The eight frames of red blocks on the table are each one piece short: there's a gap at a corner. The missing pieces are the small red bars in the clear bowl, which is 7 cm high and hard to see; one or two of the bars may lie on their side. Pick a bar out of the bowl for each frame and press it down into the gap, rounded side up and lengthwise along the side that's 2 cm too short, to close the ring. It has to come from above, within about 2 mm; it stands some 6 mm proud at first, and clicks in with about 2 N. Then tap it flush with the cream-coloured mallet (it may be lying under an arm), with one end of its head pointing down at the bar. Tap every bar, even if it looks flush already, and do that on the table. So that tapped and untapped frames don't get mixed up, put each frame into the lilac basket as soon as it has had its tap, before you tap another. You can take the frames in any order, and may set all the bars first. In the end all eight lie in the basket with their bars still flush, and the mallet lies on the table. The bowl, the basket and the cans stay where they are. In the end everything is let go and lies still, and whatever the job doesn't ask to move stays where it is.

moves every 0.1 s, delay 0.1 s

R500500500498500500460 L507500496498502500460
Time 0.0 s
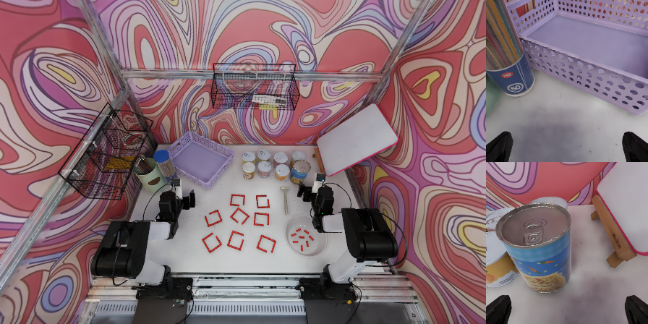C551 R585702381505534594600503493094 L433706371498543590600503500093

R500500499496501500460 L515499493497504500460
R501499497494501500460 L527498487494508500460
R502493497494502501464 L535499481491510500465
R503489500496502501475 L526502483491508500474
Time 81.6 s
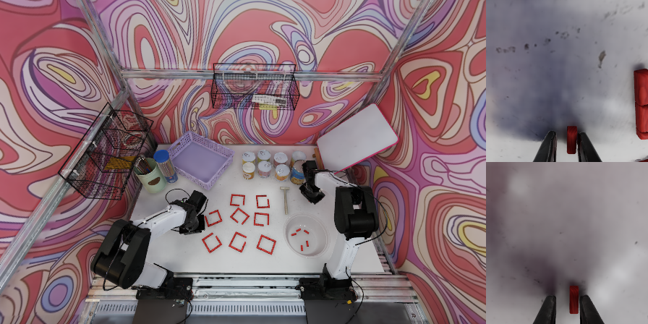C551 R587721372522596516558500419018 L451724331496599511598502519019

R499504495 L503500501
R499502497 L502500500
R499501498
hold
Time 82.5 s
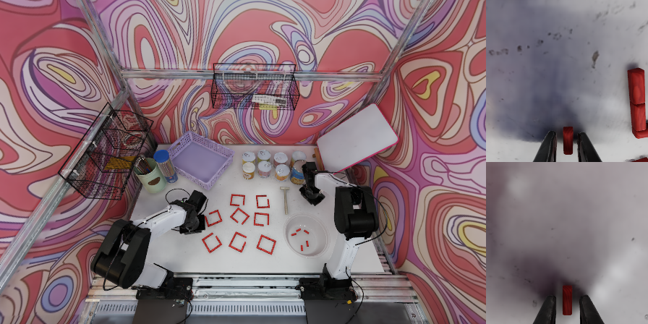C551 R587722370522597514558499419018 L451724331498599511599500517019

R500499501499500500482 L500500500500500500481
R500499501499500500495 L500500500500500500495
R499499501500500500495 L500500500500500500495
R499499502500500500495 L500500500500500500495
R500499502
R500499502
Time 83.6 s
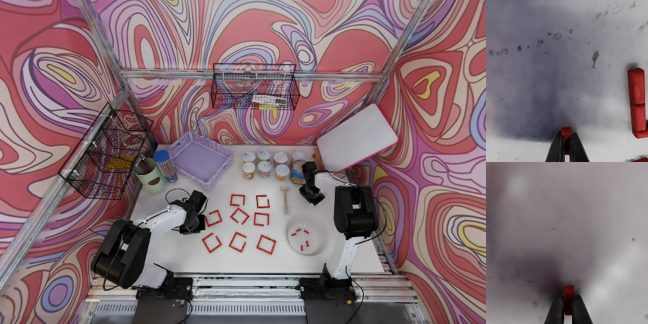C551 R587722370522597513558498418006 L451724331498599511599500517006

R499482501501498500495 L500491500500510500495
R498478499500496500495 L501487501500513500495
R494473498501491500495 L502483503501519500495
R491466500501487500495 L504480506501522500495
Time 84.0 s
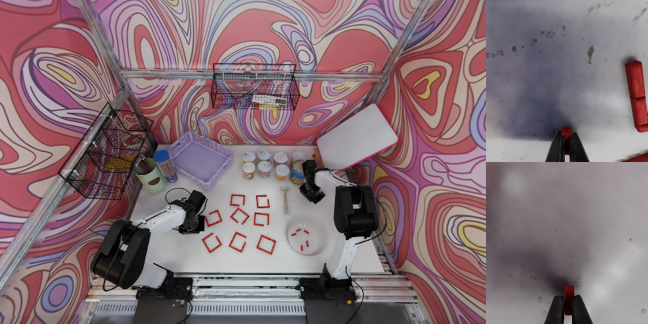C551 R587720371522597512558497419006 L451723331498600510600501508006

R482461501502483501495 L506480510502525500495
R474458502502479501495 L507481511501526500495
R465462501502477501495 L508484513501527499495
R459466500501476502495 L509486515500528500495
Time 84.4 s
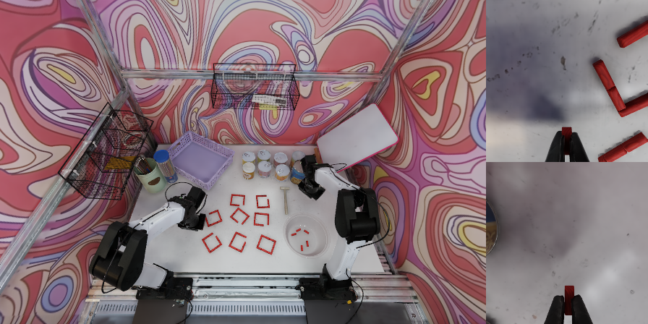C551 R583711372521597516569497428006 L452719334501599512599501485006

R470476498501482502495 L507491510499520500495
R468480498500483502495 L508494511499520500495
R464482498501482502495 L509494512499520500495
R467482500502485502495 L509494512499518500495
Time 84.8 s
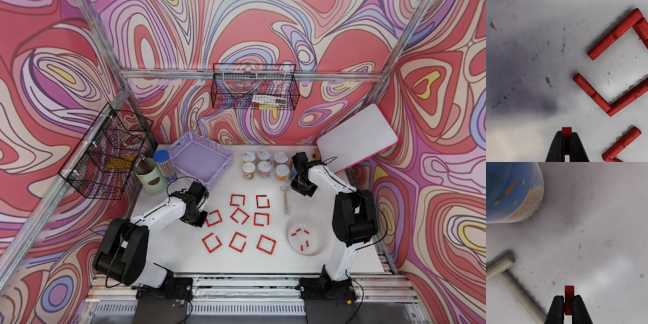C551 R573706372518597518581496441006 L454717337503599511594501465006

R460487501502483503495 L510493514500519499495
R459490501501482503495 L510493514499520499495
R465492502501484502495 L509494512499517499495
R461498502500483502495 L510495513499519499495
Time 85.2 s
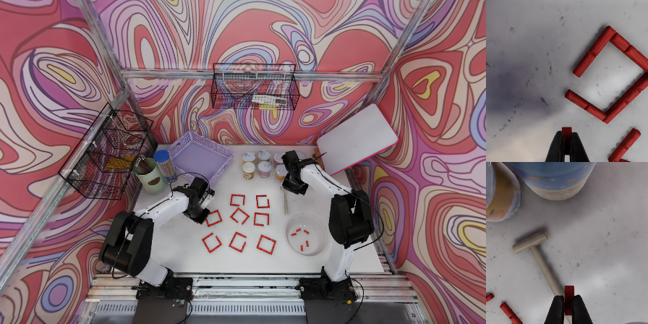C551 R562703372514596522589498454006 L457716342505599510586501448006

R459505501499482502495 L510495512499521499495
R466507500498485502495 L508496511499517499495
R463510501499482502495 L508496511500519499495
R463510503500482502495 L507497509499521499495
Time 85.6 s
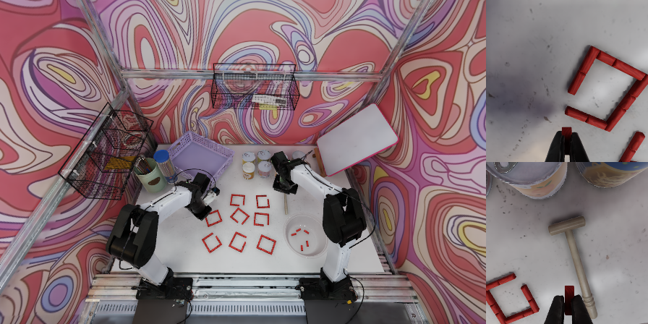C551 R551704372511597523595497468006 L459716346506599509575501434006

R469507504501484503495 L507497507499517499495
R470510505501484503495 L506498506499517499495
R475510505502484503495 L505499503499517499495
R476512506502485503495 L505499503499517499495
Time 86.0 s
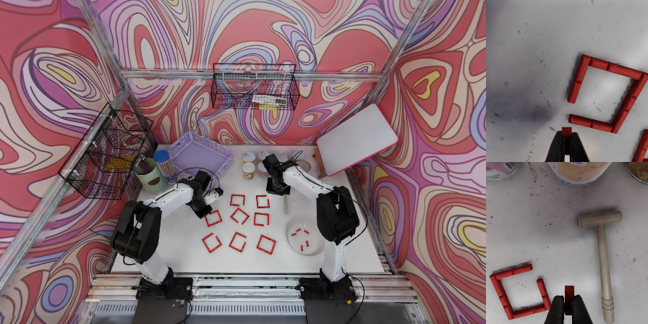C551 R543708372508597523598496481006 L460716348507599507563501423006

R479509504501487503495 L505499503499513499495
R483511502501488503495 L505499502500511498495
R487511501500489503495 L504499502500510498495
R488512500500489503495 L504499502499509498495
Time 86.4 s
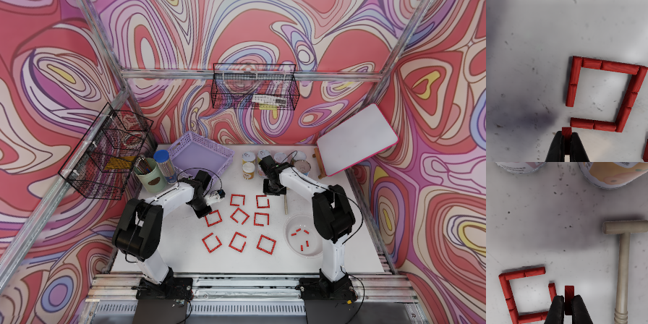C551 R539711374505597524600497491006 L460717348508600506553501415006

R489514498499490502495 L504500502499509498495
R490515497499490502495 L504500502499508498495
R489515497499490502495 L505499502500508498495
R489514497500490502495 L505498503500507498495
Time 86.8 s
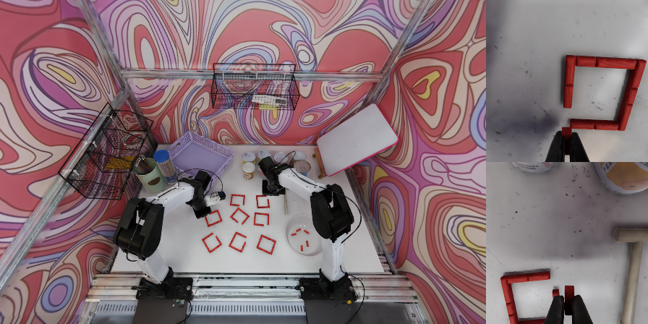C551 R538713374503597525600497497006 L460718348508600504546500411006

R490511497500492502495 L505498503500506498495
R492508496499493502495 L505498503500504498495
R493506497499495502495 L505497503500502498495
R494505497499496502495 L505497504
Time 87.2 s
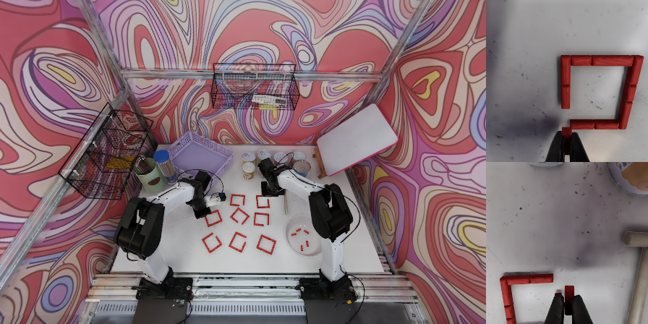C551 R537715374502597525600497501006 L460719348508600504542500409006

R494505497499496502495 L505497503
R494505497499496502495 L504497502
R495505497499497502495 L503498501
R496504497
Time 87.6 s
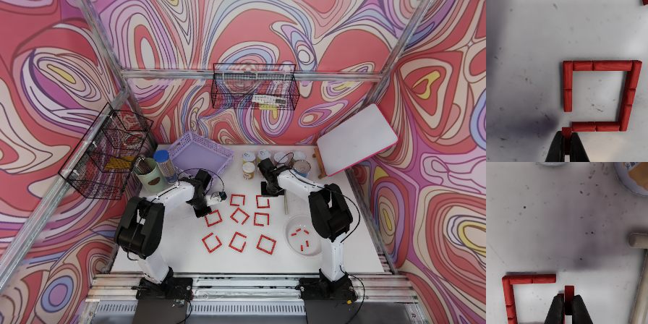C551 R536716374501597525600498504006 L461718349510599504541500409006

R498502498
L500500498
L499500498
hold
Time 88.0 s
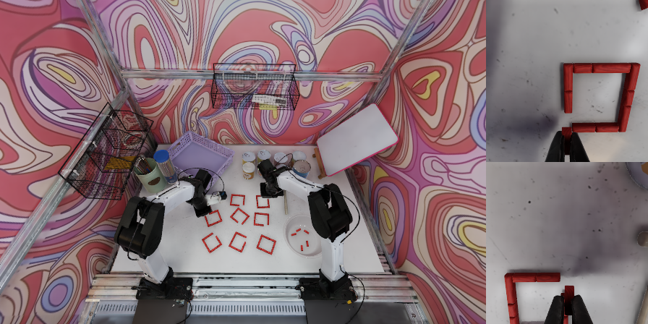C551 R535717373499597524600500505006 L461718349510599504541500409006

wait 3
R499502500 L500502500
R497505500 L500503500
R496507500 L499505500
R496507500 L499505500
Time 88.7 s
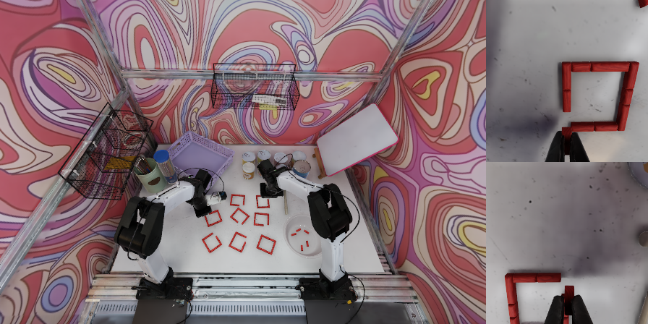C551 R535717373499597524600500506006 L461718349510599504541499409006

R498505500 L499508500
R499502501 L499510500
L499509500
L499508499
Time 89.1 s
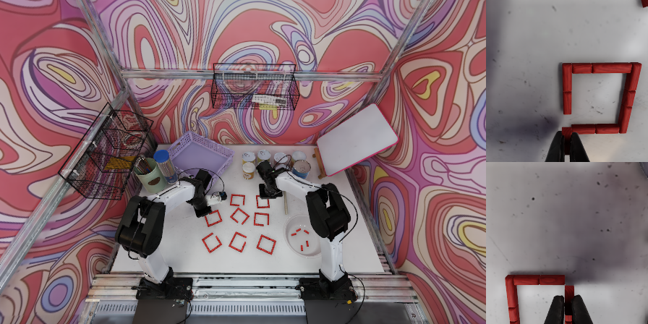C551 R534718373499597524600500506006 L461719349510599503541499409006

L499506499
L499505499
L499505499
L499505499
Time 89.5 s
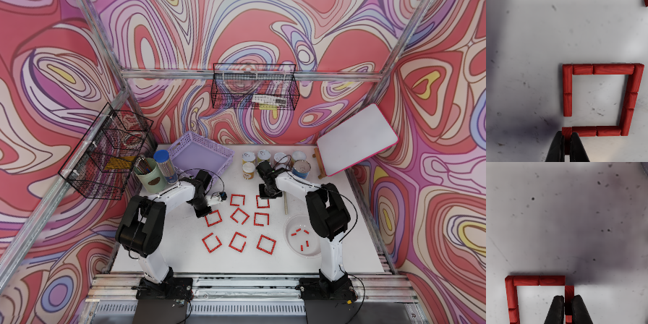C551 R534719373499597524600500506006 L461719349510599504541499409006

L499504499
L499503500
hold
hold
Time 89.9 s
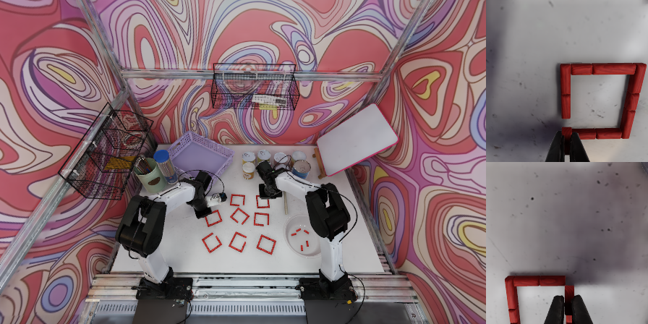C551 R534719373499597524600500505006 L461720349510599504541499409006

hold
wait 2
L500502499
L500503499
L500505499
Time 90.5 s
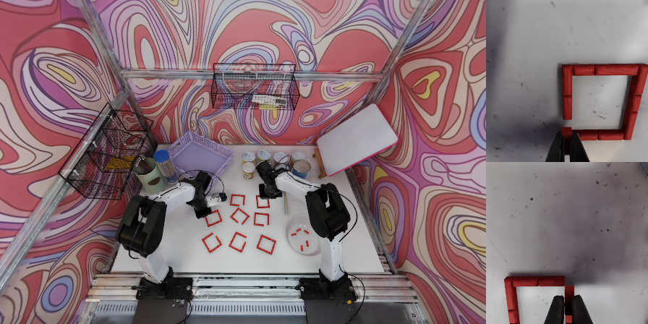C551 R534719373499597524600499505006 L461721349510599504541499409006

L500505500
L500503501
hold
hold
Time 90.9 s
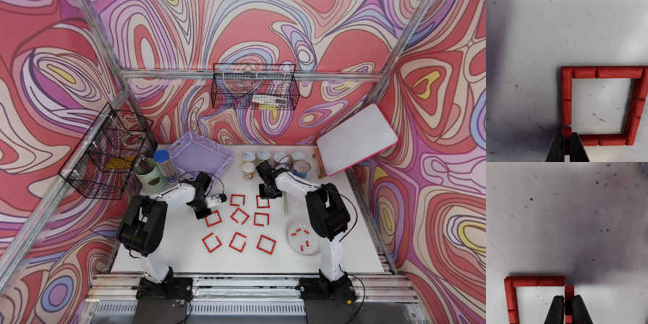C551 R534719373499597524600499505006 L461722348510599503541499409006

hold
R500501501 L500496501501500500514
R500501501500499500495 L500491501501500500511
R500502501 L501486501501500500508
R500503501 L502482498
R500504501 L502482498
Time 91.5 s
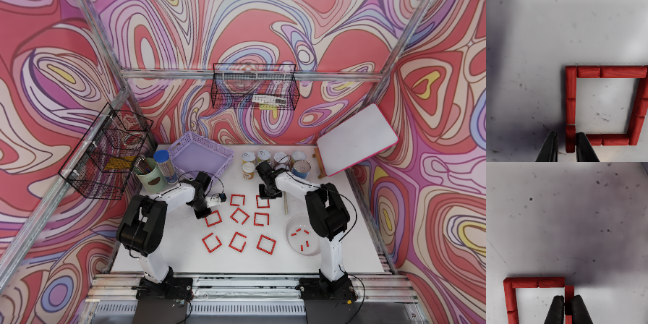C551 R534719373499597524600499505006 L460722349510599504541499409017

R500504500 L503483500
R500503500 L503486501502501499483
R501502499 L503488502502501499483
R501502499 L503490502502501499495
